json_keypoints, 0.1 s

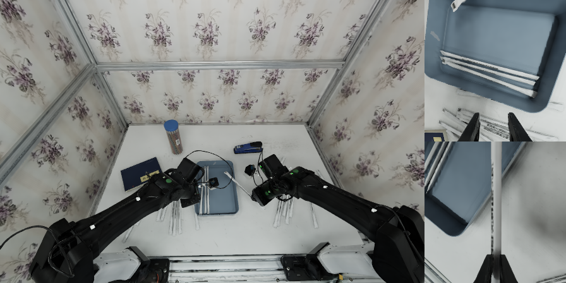R 234 -125 88, 14 34 -93, 58 -79 -20, 7. L 248 113 112, 33 -27 -90, -93 -26 -26, 30. Camera -60 51 789, 65 -1 -76, -2 -100 0
{"right": {"points": [216.2, -166.2, 199.9, 225.6, -114.4, 91.2, 241.4, -135.6, 85.8]}, "left": {"points": [208.3, 145.4, 220.5, 224.6, 106.2, 105.5, 271.3, 119.0, 118.7]}}

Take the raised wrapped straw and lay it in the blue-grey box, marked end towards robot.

{"right": {"points": [253.7, -127.8, 209.0, 232.0, -67.4, 106.8, 254.3, -77.0, 99.6]}, "left": {"points": [214.3, 151.1, 224.3, 223.4, 102.2, 112.2, 270.8, 99.2, 128.6]}}
